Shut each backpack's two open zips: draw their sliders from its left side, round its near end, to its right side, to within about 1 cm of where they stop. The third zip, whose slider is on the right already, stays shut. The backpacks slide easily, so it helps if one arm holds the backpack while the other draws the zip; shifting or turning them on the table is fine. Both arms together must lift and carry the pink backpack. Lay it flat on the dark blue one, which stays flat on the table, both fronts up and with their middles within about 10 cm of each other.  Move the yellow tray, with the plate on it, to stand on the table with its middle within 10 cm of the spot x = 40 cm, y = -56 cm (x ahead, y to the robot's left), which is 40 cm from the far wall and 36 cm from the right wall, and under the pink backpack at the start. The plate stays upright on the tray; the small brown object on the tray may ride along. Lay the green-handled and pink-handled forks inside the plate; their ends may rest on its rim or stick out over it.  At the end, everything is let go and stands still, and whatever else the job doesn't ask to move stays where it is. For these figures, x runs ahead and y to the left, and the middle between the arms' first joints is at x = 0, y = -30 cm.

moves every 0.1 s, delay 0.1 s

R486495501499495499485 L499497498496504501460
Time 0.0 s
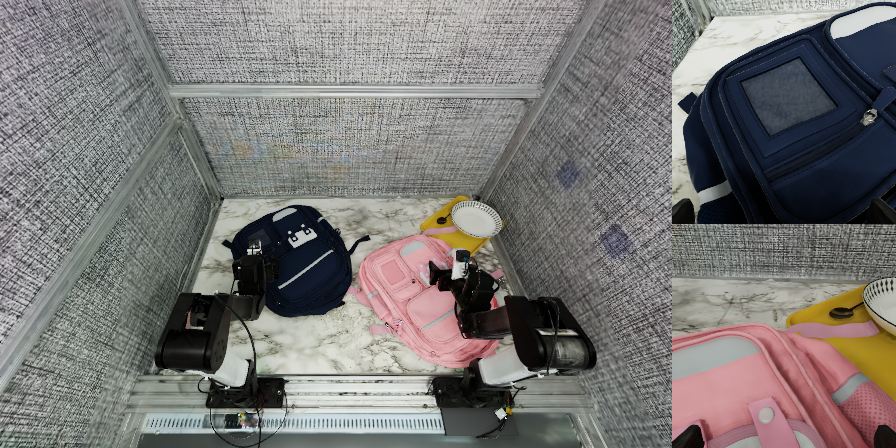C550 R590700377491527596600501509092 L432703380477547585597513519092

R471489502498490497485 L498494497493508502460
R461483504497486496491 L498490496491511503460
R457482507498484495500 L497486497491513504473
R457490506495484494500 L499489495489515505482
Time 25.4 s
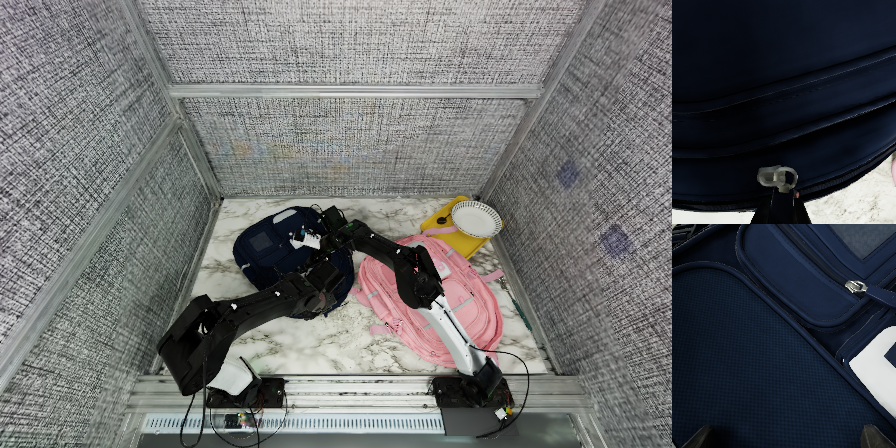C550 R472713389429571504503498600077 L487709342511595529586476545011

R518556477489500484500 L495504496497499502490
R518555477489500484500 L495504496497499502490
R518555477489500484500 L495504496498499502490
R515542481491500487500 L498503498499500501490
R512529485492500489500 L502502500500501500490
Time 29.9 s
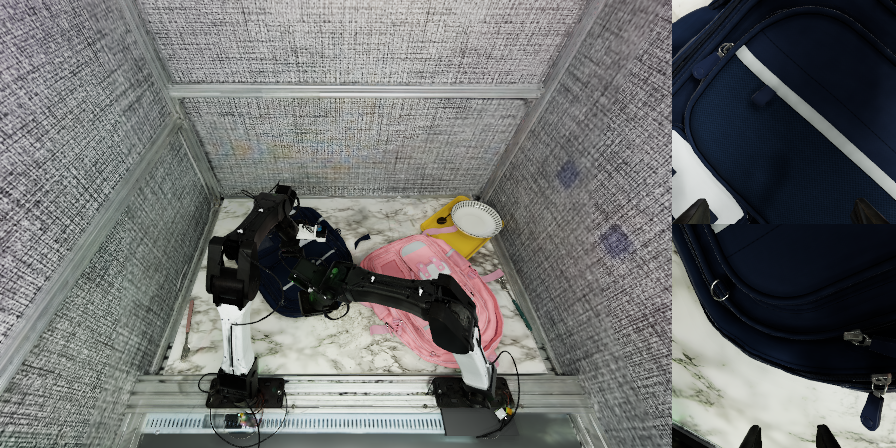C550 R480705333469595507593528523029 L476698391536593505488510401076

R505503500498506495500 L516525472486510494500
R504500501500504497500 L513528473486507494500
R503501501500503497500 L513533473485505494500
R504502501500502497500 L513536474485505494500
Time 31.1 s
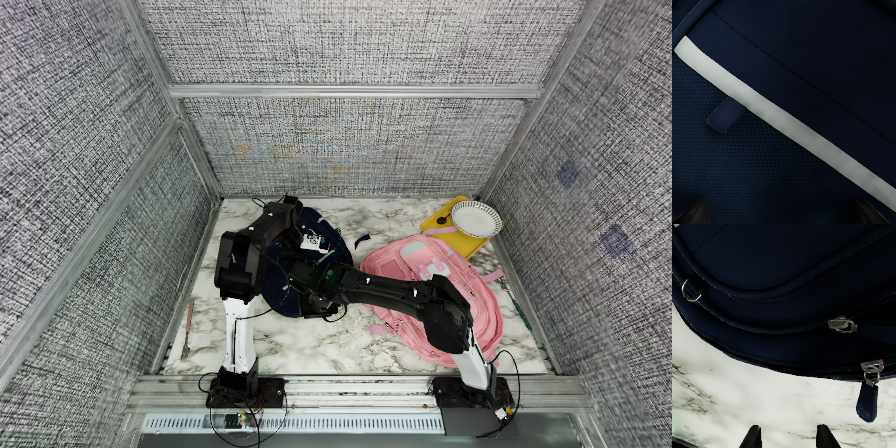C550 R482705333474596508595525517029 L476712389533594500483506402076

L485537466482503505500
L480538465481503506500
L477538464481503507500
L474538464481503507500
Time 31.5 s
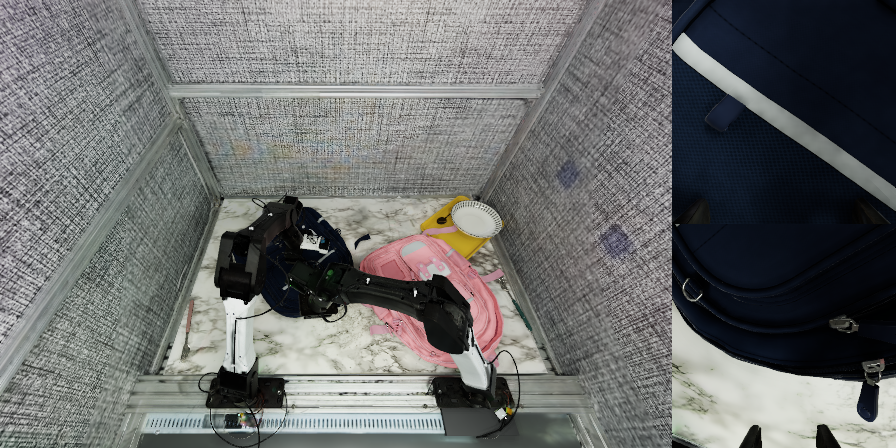C550 R482705333474596508595525517029 L474712389532595500484506402076

L477538464481503507500
L480537463481504505500
L483536463481504504500
L483535463481504503500
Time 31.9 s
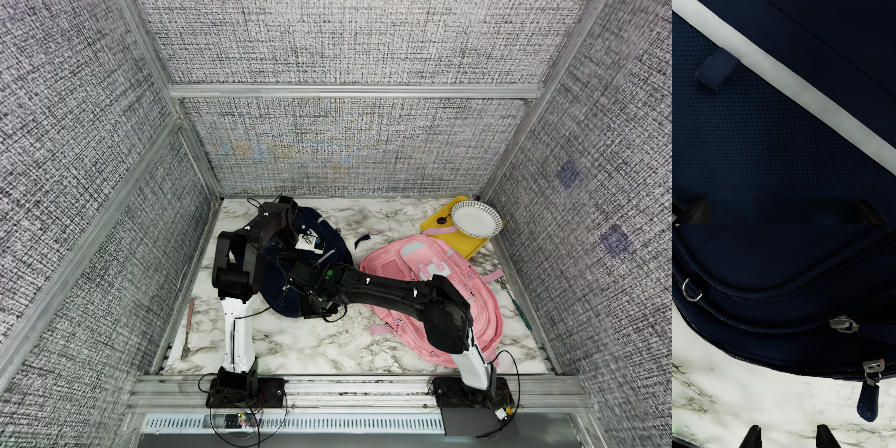C550 R482705333474596508595525517029 L470712389530596501485506401076

L482535463481504503500
L482534463481504503500
L485534462481504503500
L488534462481504503500
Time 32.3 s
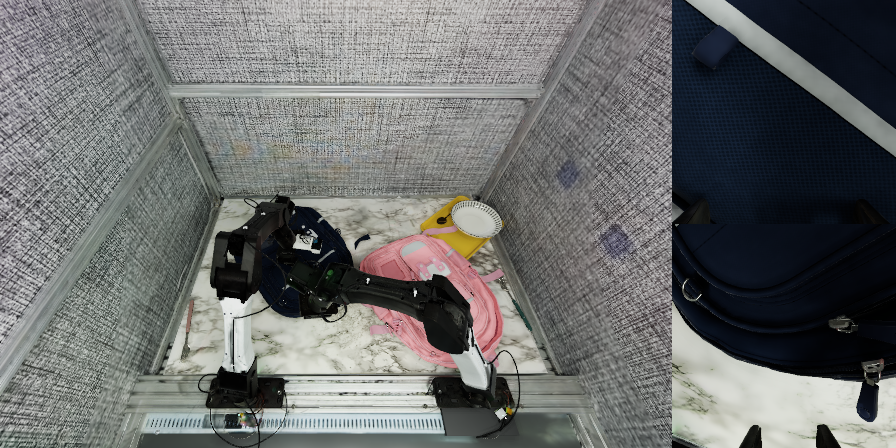C550 R482705333474596508595525517029 L468713390530596501485506401076

L490534462481504503500
L491534462481504503500
L491534462481504503500
L490534462481504503500
L491534462481504503500
L491534462481504503500
L491534462481504503500
L490534462481504503500
L490534462481504503500
L491534462481504503500
L491534462481504503500
L495535464482504501500
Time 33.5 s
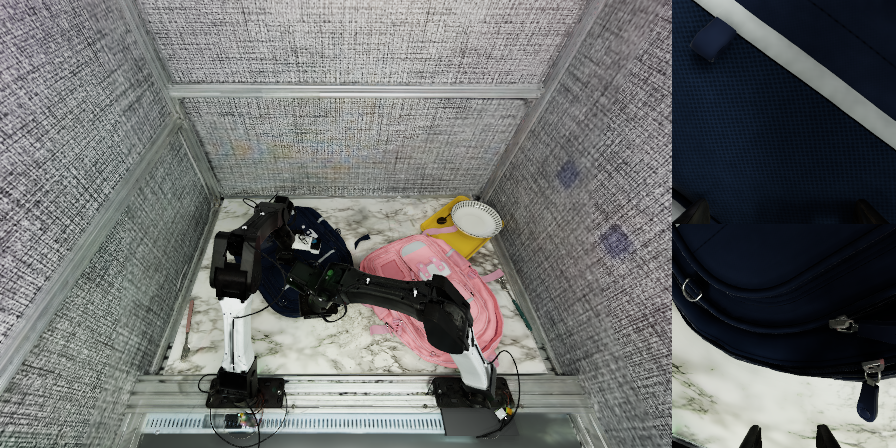C550 R482705333474596508595525517029 L467713390530595501484506402076

L499535466483505500500
L502536468484505499500
L505536469484505498500
L507536470485505497500
L507537469485506497500
L506539469484505498500
L505542469484505499500
L504543468484505499500
L504543468484505499500
L504543468484505499500
L504543468484505499500
L504543468484505499500
L504543468484505499500
L504543468484505499500
L504543468484505499500
L504543468484505499500
R507502501500499497500 L504543468484505499500
R514504502501498495500 L504543468484505499500
R521506503501498492500 L504543468483505499500
R527507503502497490500 L504543468483505499500
R532508503502497488500 L504543468483505499500
R535509504502497487500 L504543468484505499500
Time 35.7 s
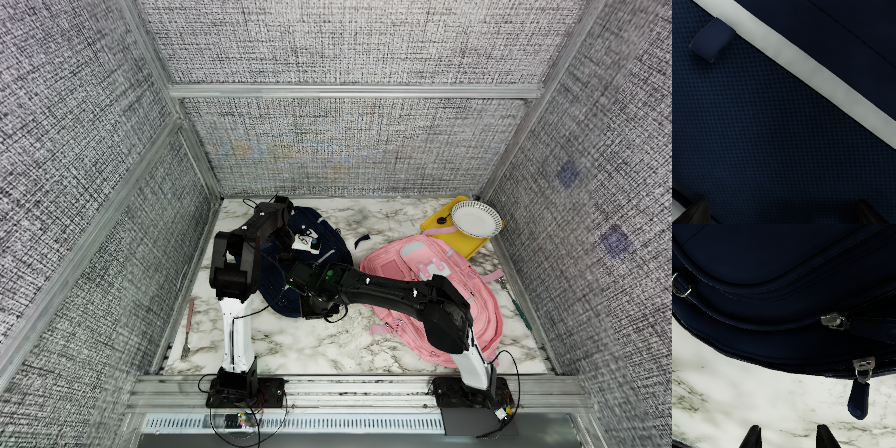C550 R485707333478597507596520520029 L467713390530595501484506402076

R528510505502498490500 L504543468484505499500
R521511504502498493500 L504543468483505499500
R516512502502499496500 L504543468483505499500
R512511502502499497500 L504543468483505499500
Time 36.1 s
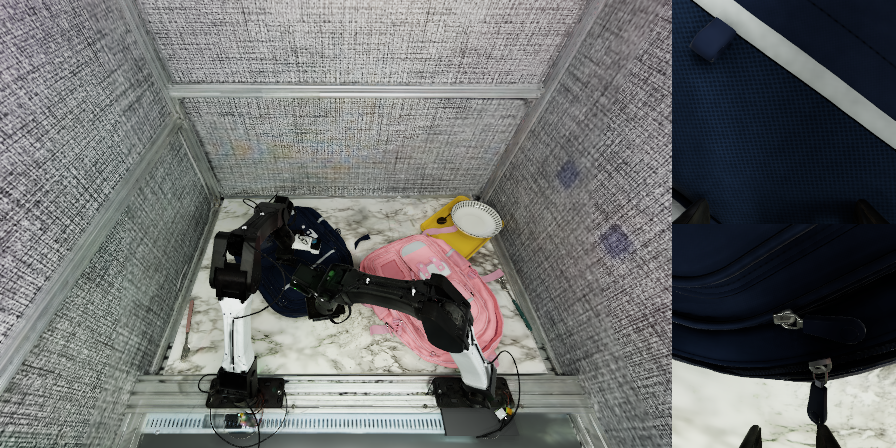C550 R490711333485599507597513521029 L467713390530595501484506402076

R509507504502499498500 L504543468483505499500
R506504505 L504543468483505499500
R506506504 L504543468483505499500
R508509504 L504543468483505499500
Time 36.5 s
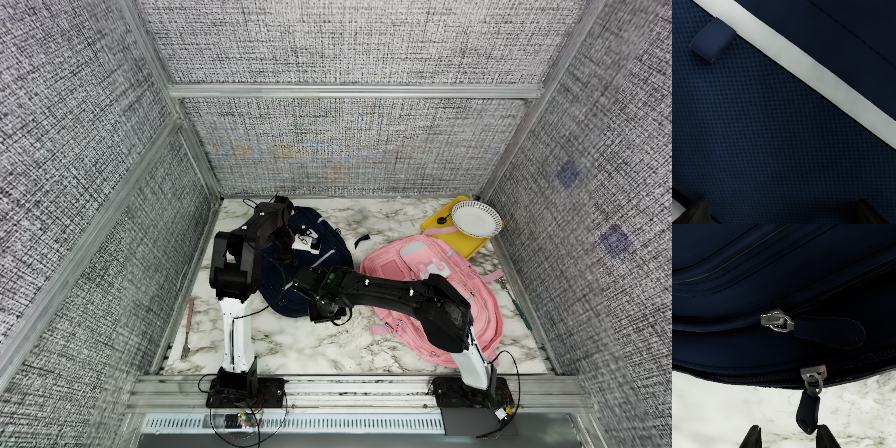C550 R490713333485599508597513522029 L467713390530595501484506402076

R509509503 L504543468483505499500
R509508503502500498500 L504543468483505499500
R509507503502500497500 L504543468483505499500
R509506503501500497500 L504543468483505499500
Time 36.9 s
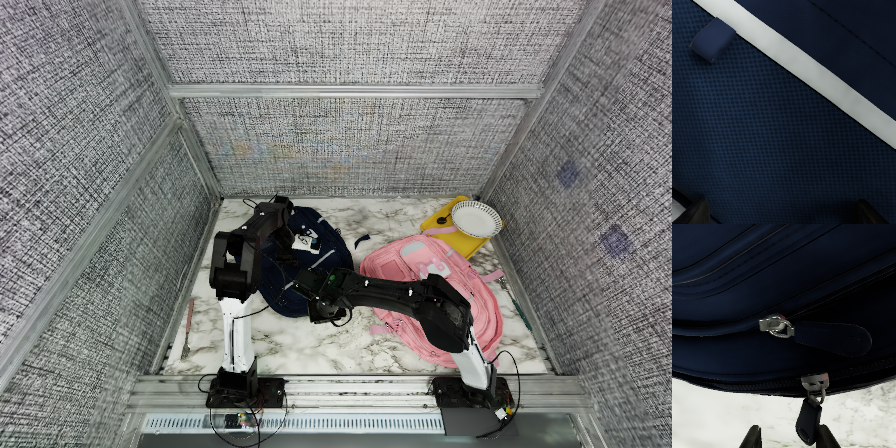C550 R490714333484598508597514522029 L467713390530595501484506402076

R508503503 L504543468483505499500
R508503503 L504543468483505499500
R508504503 L504543468483505499500
R508504503 L504543468483505499500
R508503503 L504543468483505499500
R507503502 L504543468483505499500
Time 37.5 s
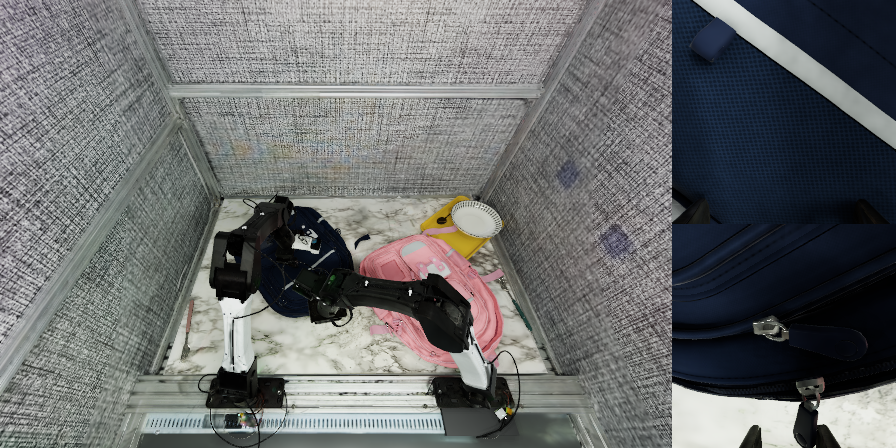C550 R491715334485599508597513522029 L467713390530595501484506402076

R505502500 L504543468483505499500
R503501499 L504543468483505499500
L504543468483505499500
L504543468483505499500
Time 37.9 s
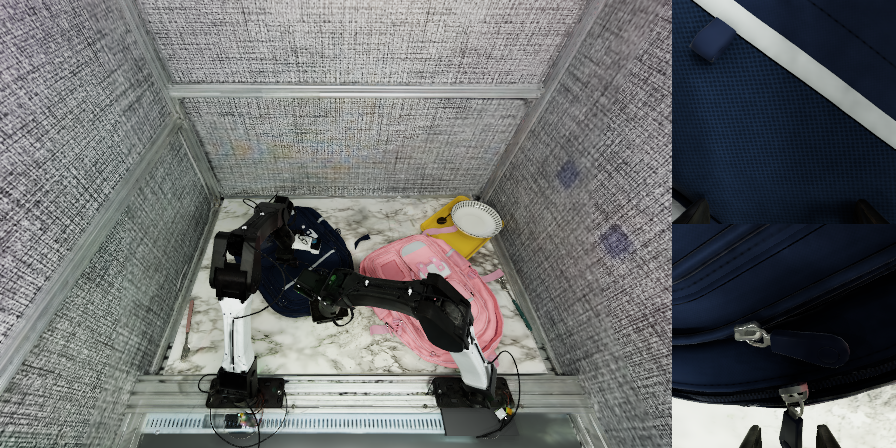C550 R492716334487599509597511522029 L467713390530595501484506402076

L504543468483505499500
L504543468483505499500
R500499500500500501472 L495540480485504502500
R500499500500500501472 L486538492486503506500
R499498500501500501489 L481539488484503508500
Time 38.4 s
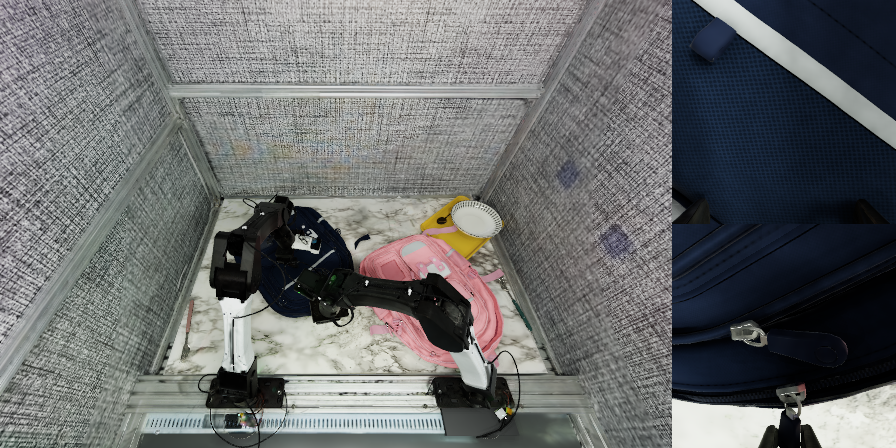C550 R492716334487599509597511522010 L467713391528596499484504401076

R500498499500500500492 L476540482484503509500
R492498496500501500492 L469539472484504509500
R483498492500502500492 L461538464483505509500
R475498490 L458537461483506508500
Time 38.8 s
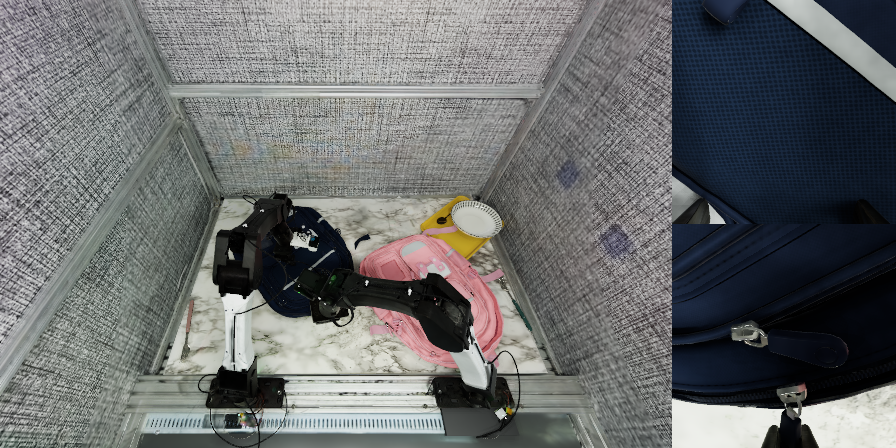C550 R491715334487599509597511521010 L463713393526597500484504401076

R469499488501503501492 L457536459483507508500
R469501487500504500492 L460536458483508507500
R471501488500505499492 L464535457484509506500
R472501488500505499492 L466534457484509505500
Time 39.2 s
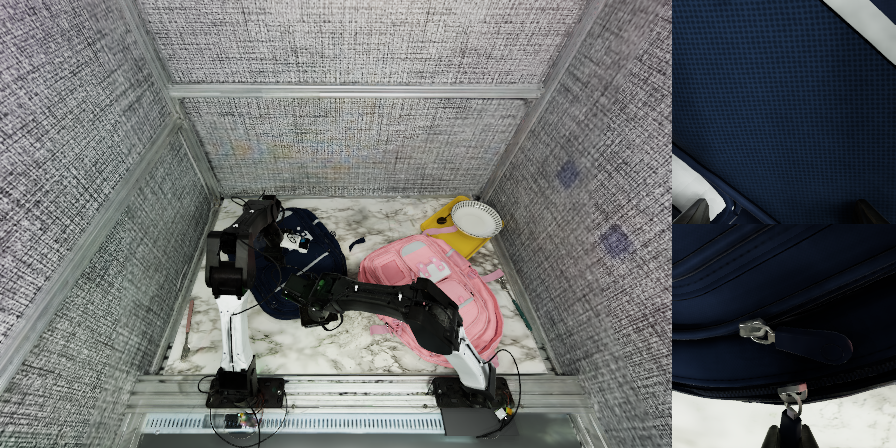C550 R482715331486598510597512520010 L454714391523597500483504402076

R474501488500504499492 L468534457484509504500
R483501491500504499492 L476534460483508503500
R491501495500503499492 L484534462483507502500
R497502497500503498492 L490534464483506502500
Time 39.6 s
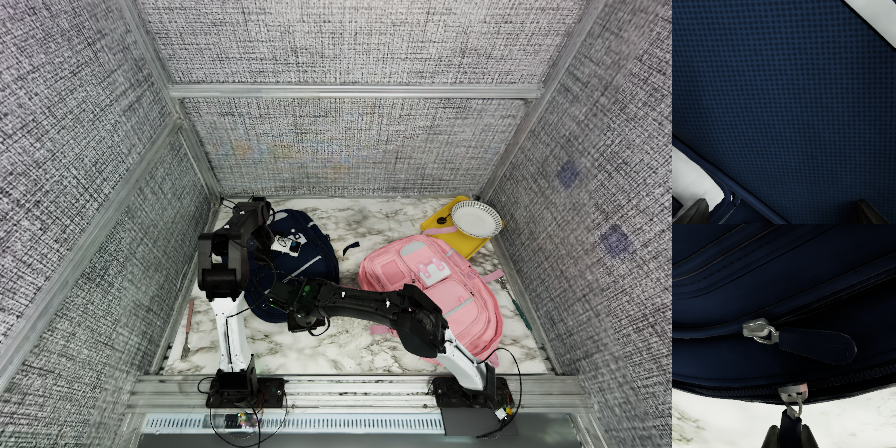C550 R475715328485598510597513519010 L448714389522598500480505402076

R499502498500502498492 L495534469485505501500
R499502498 L498535473486505500500
R499503498 L501535477488505499500
R499502498 L502536478488505498500
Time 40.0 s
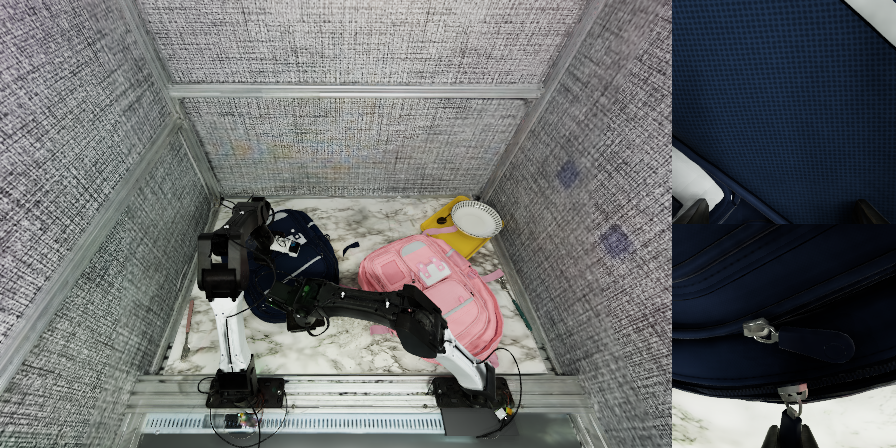C550 R475715328485598510598513517010 L448714389522598500480505402076

R499502498 L504536480489505497500
R500502498 L506536483490505497500
R501502499 L507536485491505496500
R502502500 L509537487492505495500
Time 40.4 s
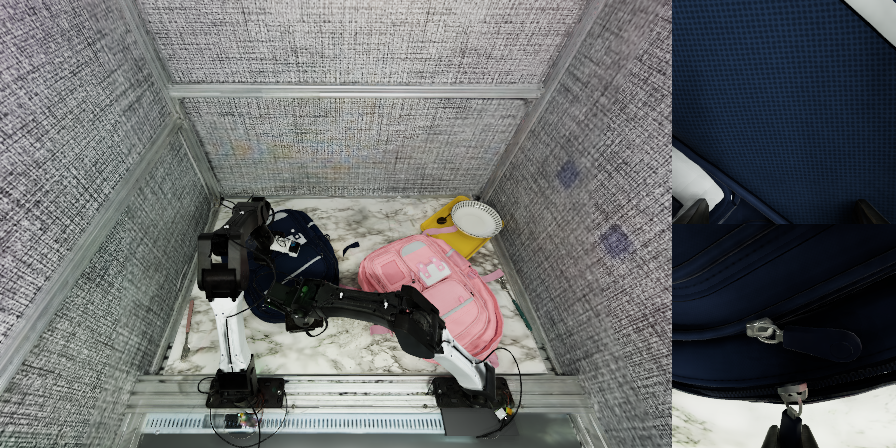C550 R474715328486598510598512516010 L448714389522598500479505402076

R502502500 L510537488493505495500
R502501499 L510537488493505495500
R502501500 L510537488493505495500
L509537488493505495500
L509537488493505495500
L510537488493505495500
L510537488493505495500
L510537488493505495500
L510537488492505495500
L509537488492505495500
L510537488492505495500
R508499502500495499492 L510537488492505495500
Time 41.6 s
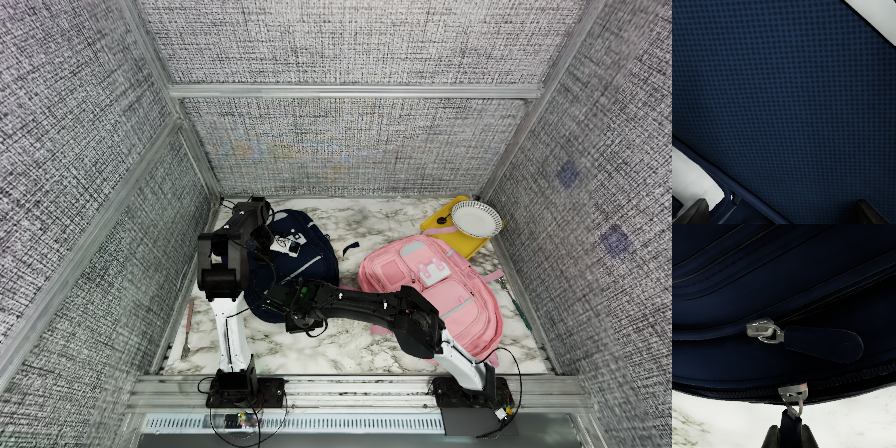C550 R474715328486598511598512517010 L448714389522598500479505402076

R516498505502489499492 L510537488492505495500
R529498511502485498492 L510537488492505495500
R539496515502483498492 L509537488492505495500
R546496521502483498492 L510537488492505495500
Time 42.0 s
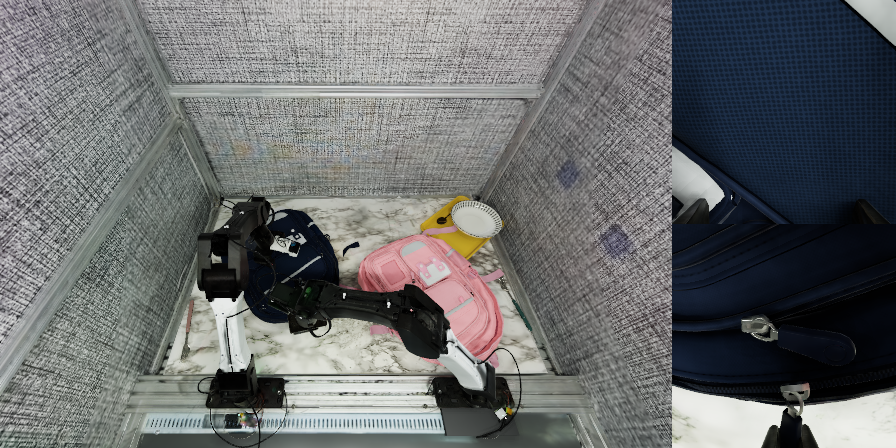C550 R479716329485598511595512529010 L448714389522598500479505402076

R549496524503482498492 L510537488492505495500
R549497528504481499492 L510537488492505495500
R547497530505481500492 L509537488492505495500
R545497533506481501492 L509537488492505495500
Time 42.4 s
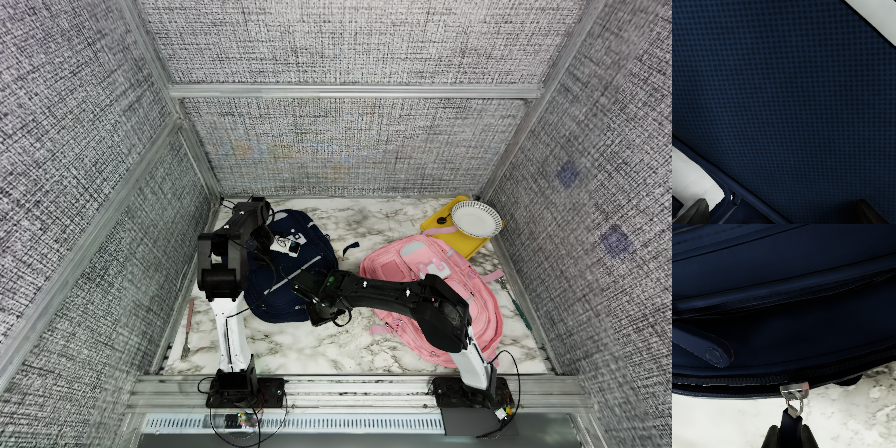C550 R492716336482598508589512545010 L448714389522598500479505402076

R542497534507481502492 L509537488492505495500
R537497537508480504492 L510537488492505495500
R533497540508480506492 L510537488492505495500
R522496531507485505492 L509537488492505495500
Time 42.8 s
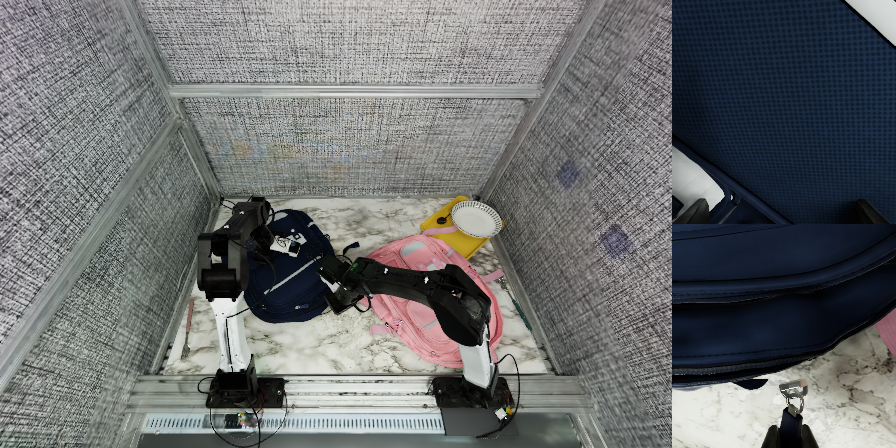C550 R504716345479597507579513560010 L448714389522598500479505402076

R516497534508485506492 L509537488492505495500
R513496537509484508492 L510537488492505495500
R511497547510483509492 L509537488492505495500
R509497556511483510492 L510537488492505495500
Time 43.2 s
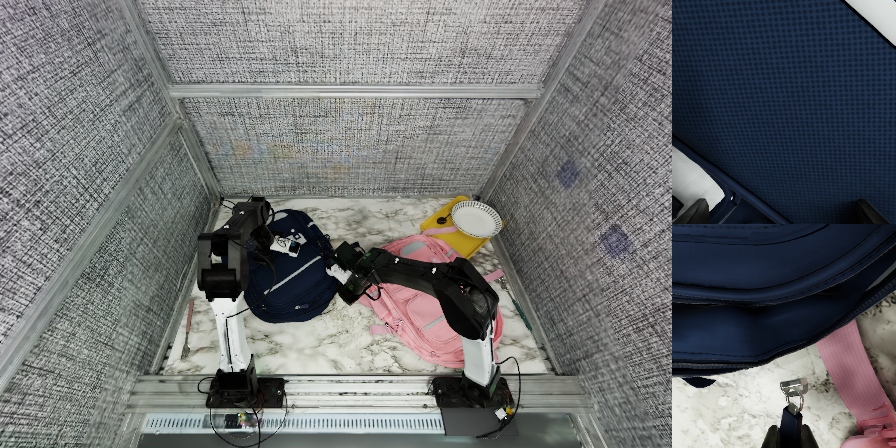C550 R509717353473596505568515572010 L448714389522598501479505402076

R504497545510488508492 L510537488492505495500
R499496546511488508492 L509537488492505495500
R497496550512487509492 L510537488492505495500
R494496562515486511492 L510537488492505495500
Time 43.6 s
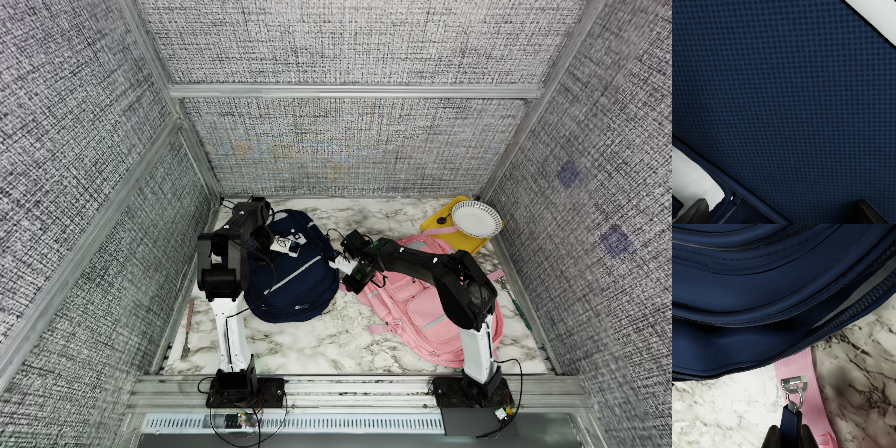C550 R511718361468595502556517581010 L448714389522598501479505402076

R492496569518486512492 L510537488492505495500
R490496573521486513492 L509537488492505495500
R489496579524486513492 L509537488492505495500
R488497585528486514492 L510537488492505495500
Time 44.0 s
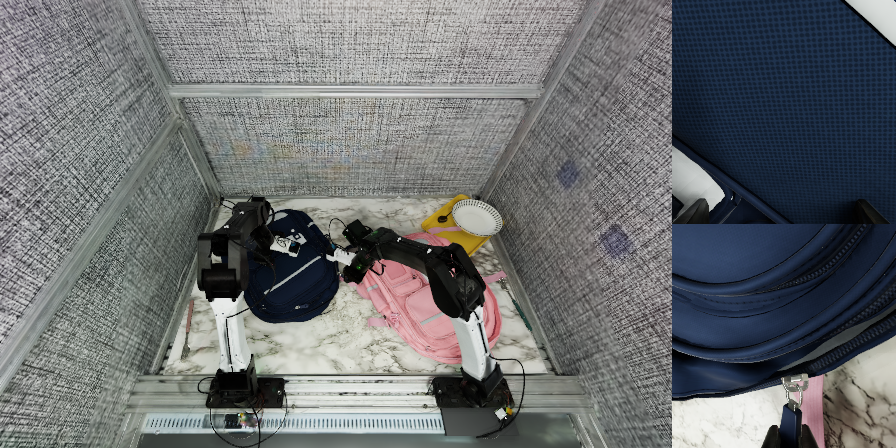C550 R508718370462592498543519588010 L448714389522598501479505402076

R490496575527490513492 L510537488492505495500
R489496577530490513492 L509537488492505495500
R486495581533491513492 L510537488492505495500
R486494577531494512492 L510537488492505495500
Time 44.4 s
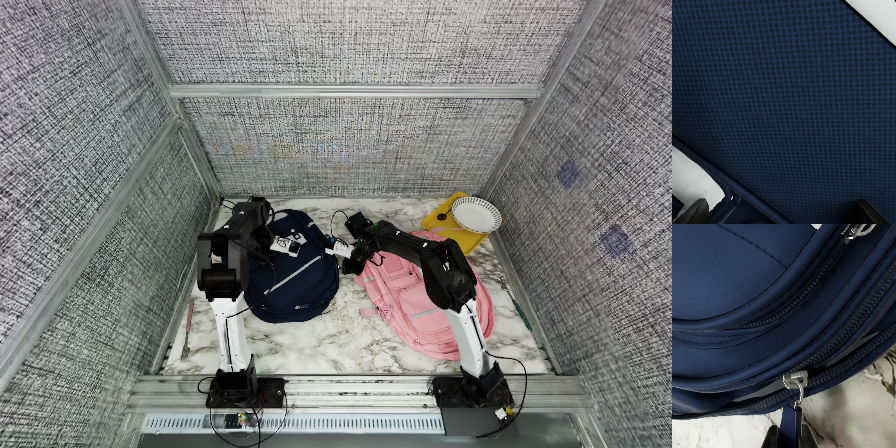C550 R507719379456590499533517593010 L448714389522598501479505402076

R484494582533494513492 L509537488492505495500
R487493571530496512492 L509537488492505495500
R483492577531497513492 L510537488492505495500
R479491582532499515491 L510537488492505495500
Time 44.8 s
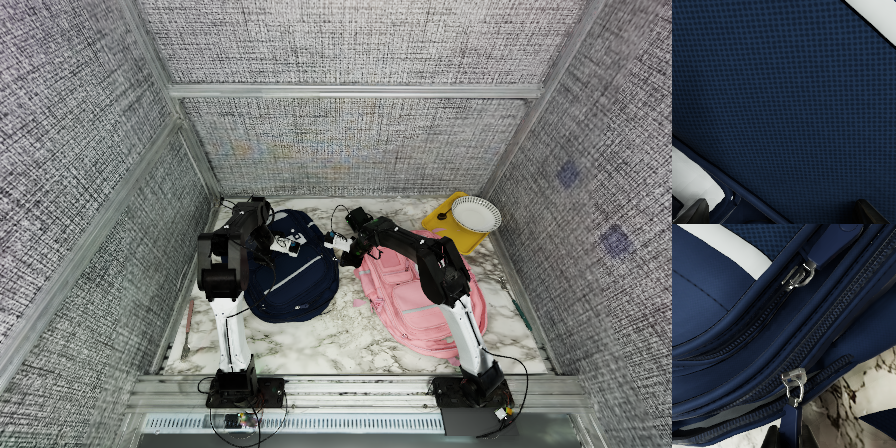C550 R505720386452588503529513595010 L448714389522598501479505402076

R481490578531499514491 L510537488492505495500
R477490580530502516491 L510537487492505495500
R474489580529504518491 L512537486492505495500
R476489573527504516491 L513537486492505494500
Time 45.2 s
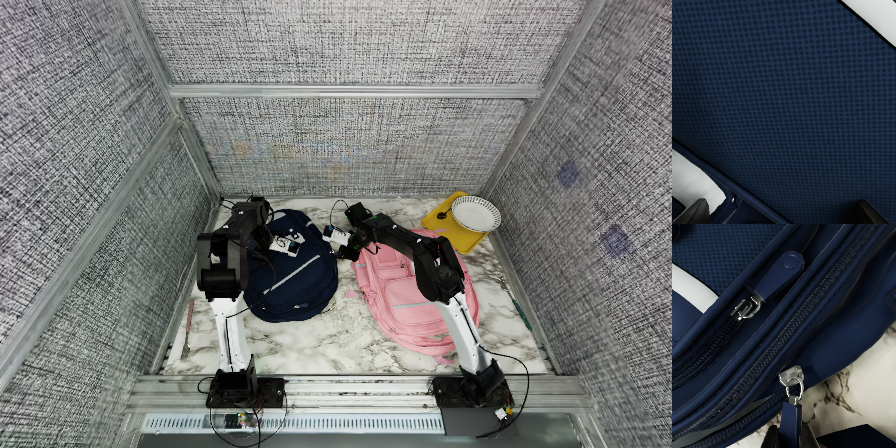C550 R501720396448585510530507595010 L447714390520598502479506402076

R475488570525506518491 L514537485491505494500
R475487564521507517491 L514537484490505493500
R474486562519508518491 L515537484490505493500
R477486553518506516491 L514537484490505493500
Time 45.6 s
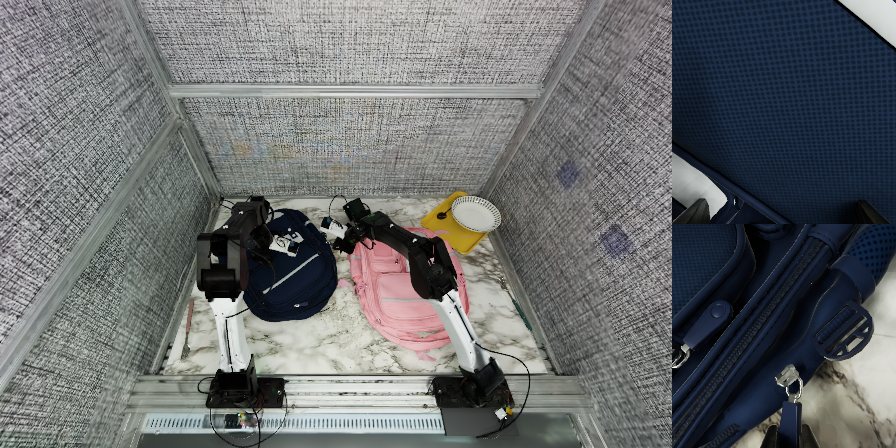C550 R497720407443580520536502593010 L447714390519598502479506402076

R480484545516506515491 L515537484490505493500
R483483538514505514491 L515537484490505493500
R483484536512505513491 L515537484490505493500
R484484534511505513491 L515537484490505493500
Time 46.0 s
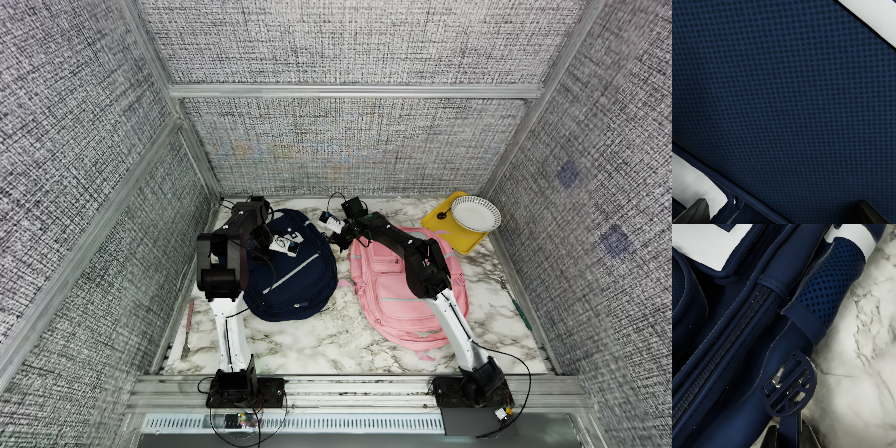C550 R493720413439575526540500592010 L447714390519598502479506402076

R485485532510505513491 L515537484490505493500
R486485529509505512491 L514537484490504493500
R486485528509505512491 L514537484490504493500
R487486526508504511491 L515537484490505493500
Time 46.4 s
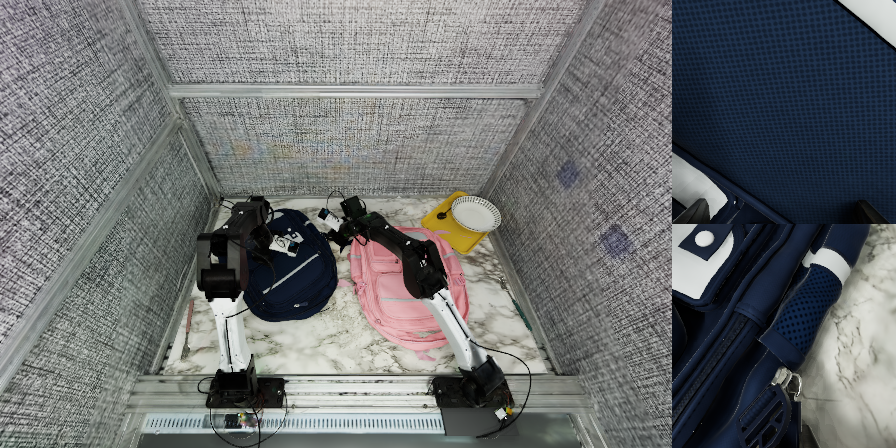C550 R491720417438572529543500590010 L447714390519598502479506402076

R489487523508503510491 L515537484490505493500
R491487521508503510491 L515537484490505493500
R493488518508502509491 L515537484490505493500
R493488518508502509491 L515537484490505493500
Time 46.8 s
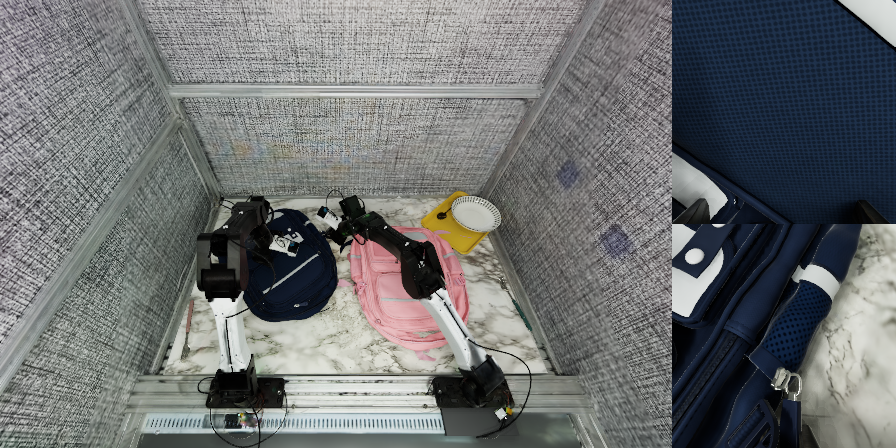C550 R490720418437571531544501590010 L447714390519598502479506403076

R493488518507502508491 L515537484490505493500
R493488517507502508491 L514537484490504493500
R494488516507501508491 L514537484490504493500
R495488515507501507491 L515537484490505493500
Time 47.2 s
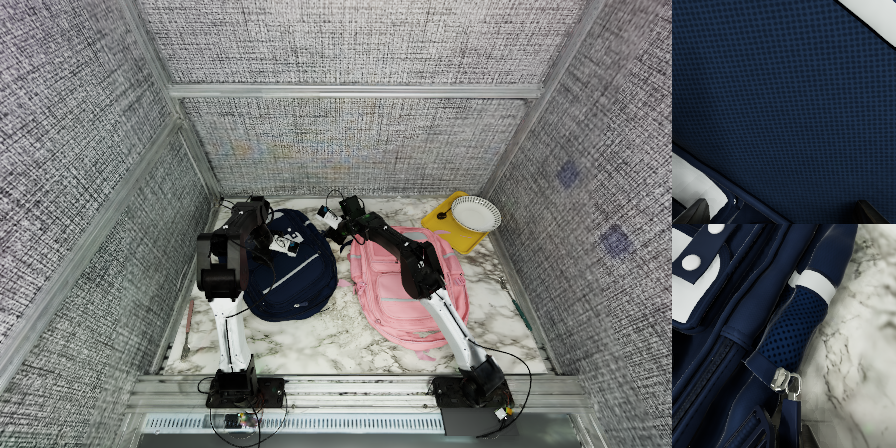C550 R489720419436570532545501589010 L447714390519598502479506403076

R496489513507501506491 L515537484490505493500
R497489512507501504491 L515537484490505493500
R498490510506500503491 L515537484490504493500
R499490509505500502491 L515537484490505493500
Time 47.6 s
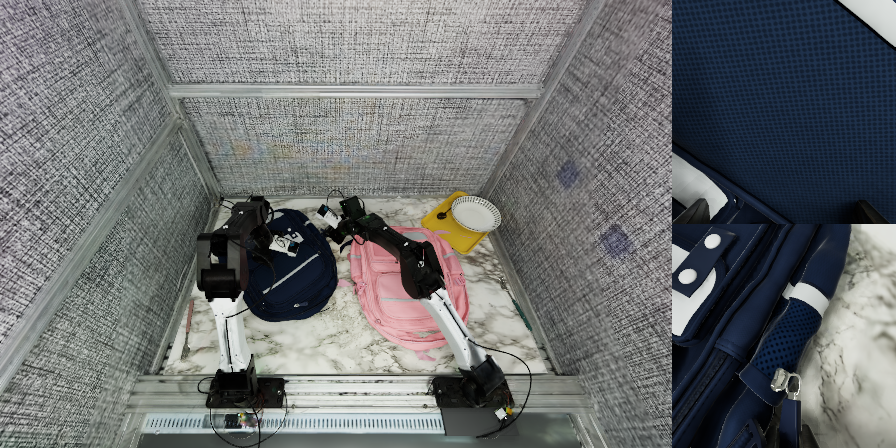C550 R488719420433567533545501589010 L447714390519598502479506403076

R499490509505500502491 L515537484490504493500
R499490508505500502491 L514537484490504493500
R499490508505501502491 L515537484490504493500
R499491507504501501491 L515537484490505493500
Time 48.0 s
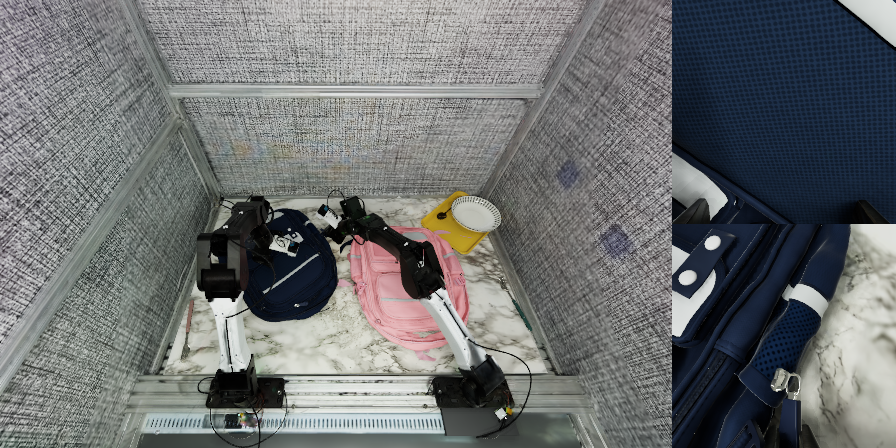C550 R488719420433566533545501589010 L447713390519598502479507403076

R499491507504501501491 L515537483490505493500
R500491506504501501491 L515537483490504493500
R500491506504500501491 L515537483490504493500
R500491505504500501491 L515538483490504493500
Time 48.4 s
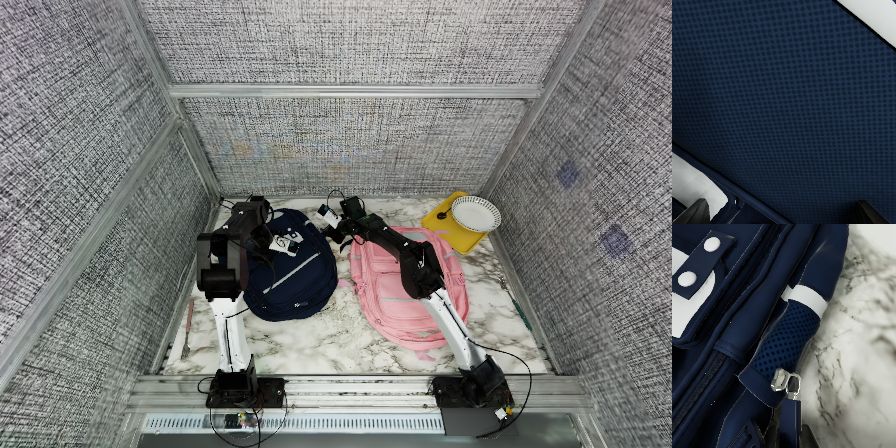C550 R488719421433566534545501589010 L446713390519598503479507403076

R500492505503500500491 L514537482490504493500
R500492504503500500491 L514538482489505493500
R500493503 L515538482489505493500
R500494503 L515538481489505493500
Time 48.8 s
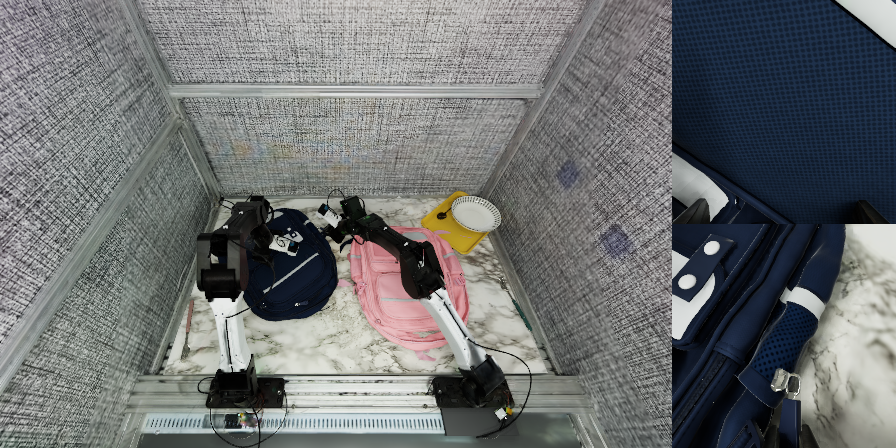C550 R488719422432565534546501589010 L446713391519598503479507403076

R500494503 L515538481489505493500
R500497501501500500517 L515538481489505493500
R500501500500500500517 L515538481489505493500
R500503498498500500514 L515538480488505493500
R498513484491498499500 L515538480488505493500
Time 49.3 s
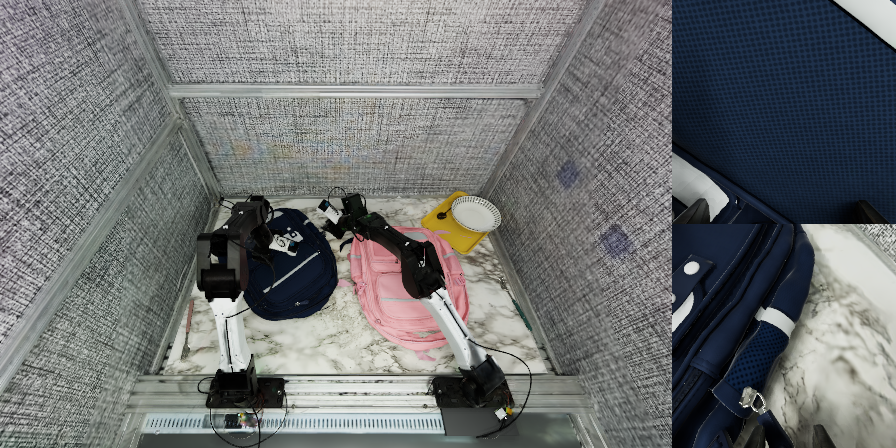C550 R490713429433559545549490586025 L446713391519598504479508403076

R494513474486496498500 L515538480488504493500
R492509468484495498500 L515538480488504493500
R492495455483495498500 L515538480488505493500
R493487441481495497500 L515538480488504493500
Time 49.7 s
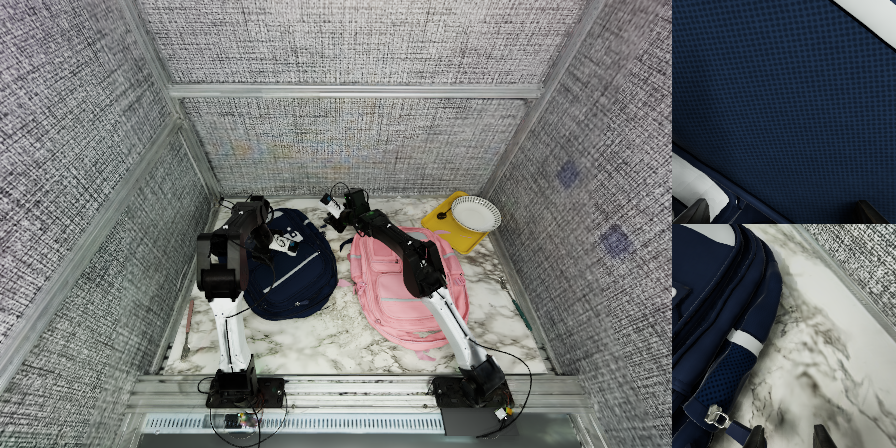C550 R490709431433557548550486585026 L446713391519598504479508403076

R498489428481493495500 L515538480488504493500
R498485423484492496500 L515538480488504493500
R497493424486491496500 L515538480488504493500
R497506424486488492500 L515538480488504493500
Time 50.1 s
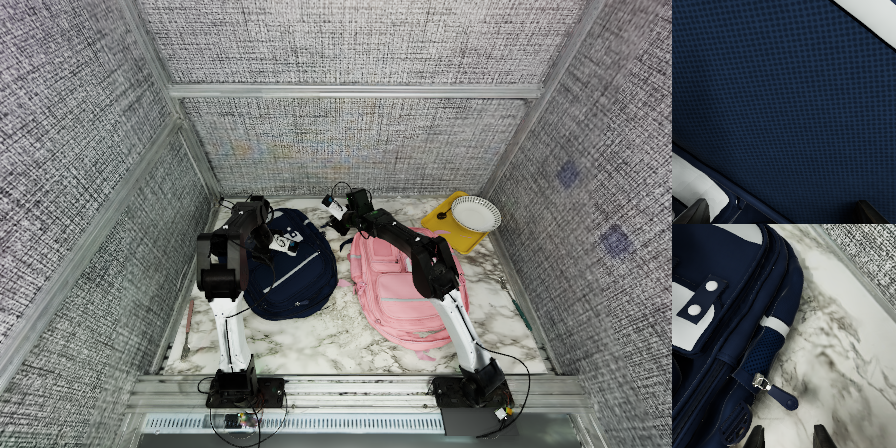C550 R493701419435561545548487587026 L446713391519598504479508403076

R497516424486486488500 L514538480488504493500
R499521423485485486500 L514538480488504493500
R498521418484484484500 L515538480488504493500
R498518430483487487500 L515538480488505493500
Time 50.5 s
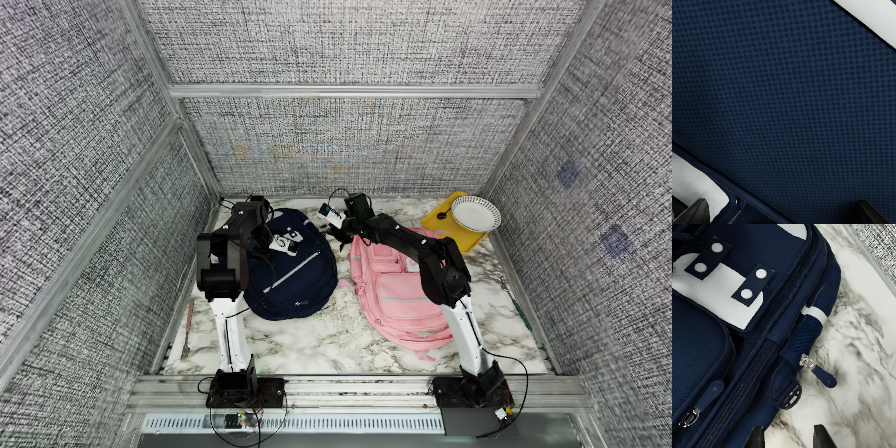C550 R492701407437566541539481590026 L446713391519598504479508403076

R499518427483487486500 L515538480488505493500
R501520426483487485500 L515538480488504493500
R501522417482486482500 L515538480488505493500
R500520427482488486500 L515538480488504493500
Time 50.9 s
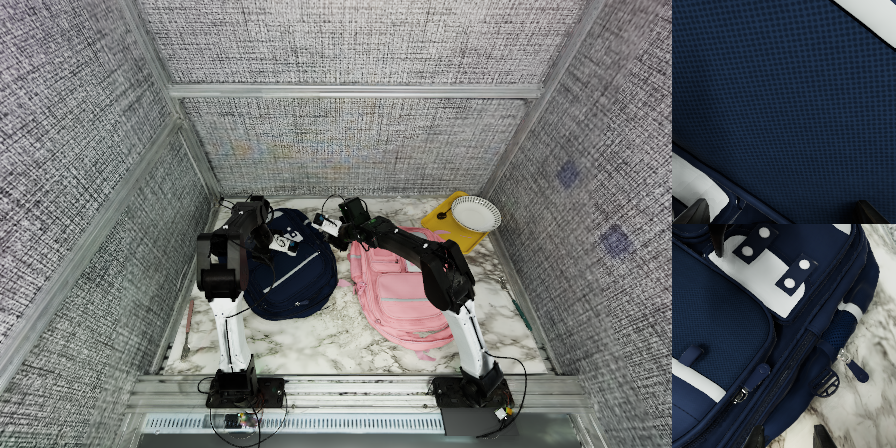C550 R490700398440571537528476593026 L446713391519598504479508403076

R501520424482487484500 L515538480488504493500
R504522424482488483500 L515538480488504493500
R508522431482490485500 L515538480488504493500
R505521426482489484500 L515538480488504493500
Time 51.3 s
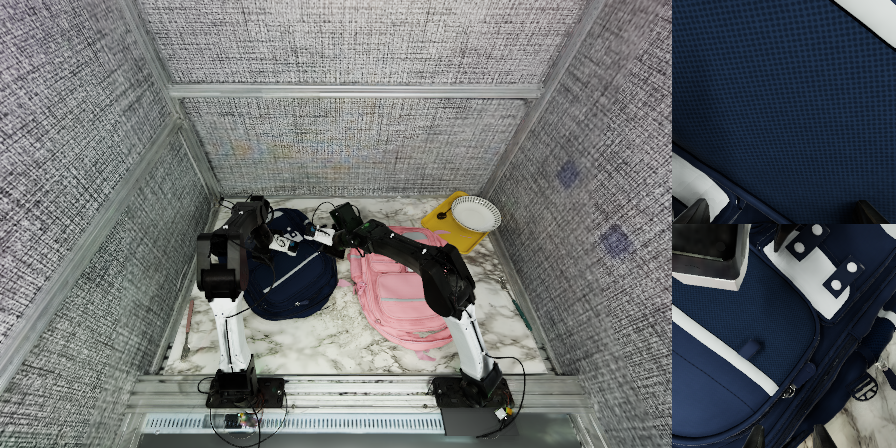C550 R487700388444576532518473595026 L446713391519598504479508403076

R502519421482488482500 L515538480488504493500
R504519429482490484500 L515538480488504493500
R503516428483490484500 L515538480488504493500
R501512430484490483500 L514538480488504493500
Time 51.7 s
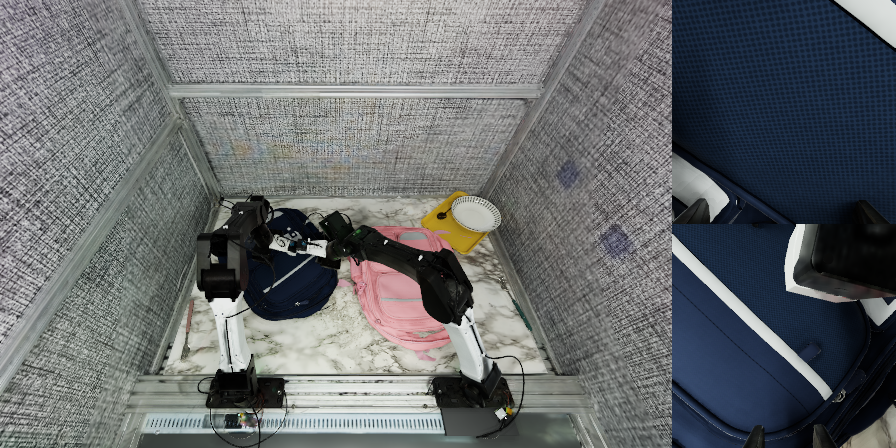C550 R483702377449582527506473596026 L446713391519598504479508403076

R498510427485489481500 L514538480488504493500
R497510427485488481500 L515538480488504493500
R503520432483490481500 L515538480488505493500
R511533436481492479500 L515538480488505493500
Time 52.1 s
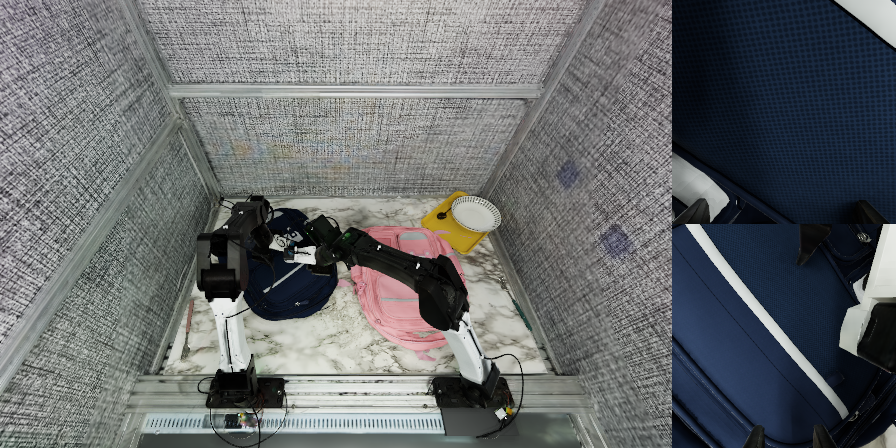C550 R476695368451583526496468595026 L446713391519598504479508403076

R516541441480493478500 L515538480488504493500
R517542443481494479500 L515538480488504493500
R518538445482494480500 L515538480488505493500
R516533444482494482500 L515538480488504493500
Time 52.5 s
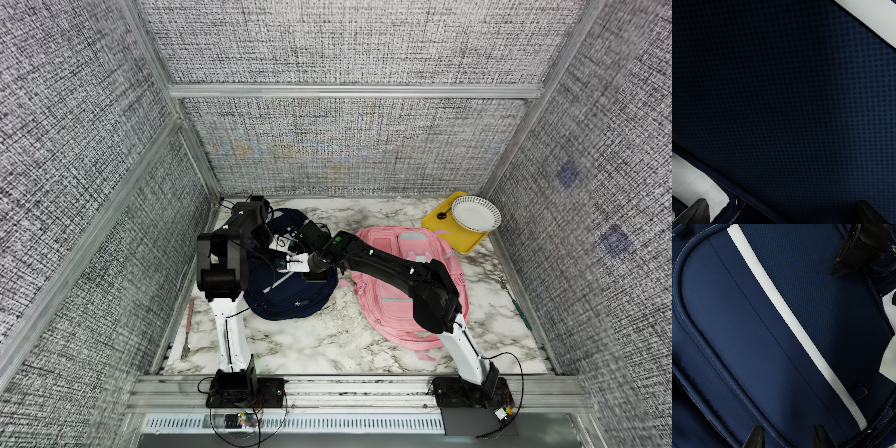C550 R475698364458588523489469595026 L446713391519598504479508403076

R515530447482495483500 L515538480488504493500
R516530450482496483500 L515538480488504493500
R518531451482496483500 L515538480488504493500
R519532450483496483500 L515538480488504493500
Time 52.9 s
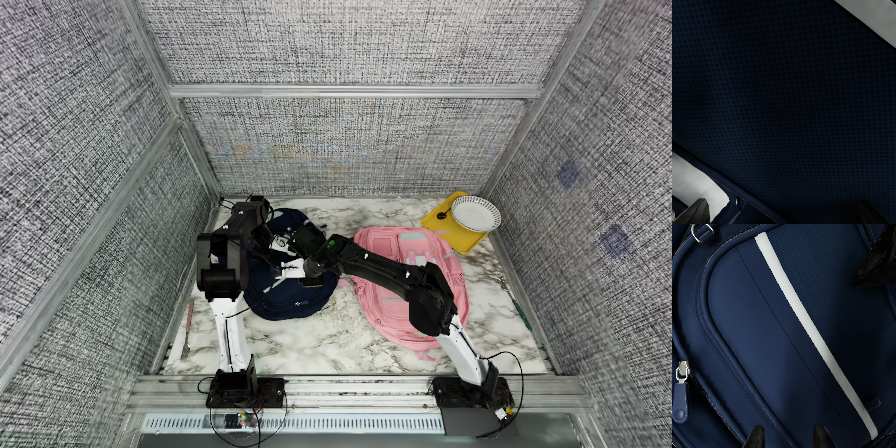C550 R472698360460589522485470594026 L446713391519598504479508403076

R520532451483496483500 L515538480488504493500
R520530454483497484500 L515538480488504493500
R521529457482498485500 L515538480488504493500
R522529459482498486500 L514538480488504493500
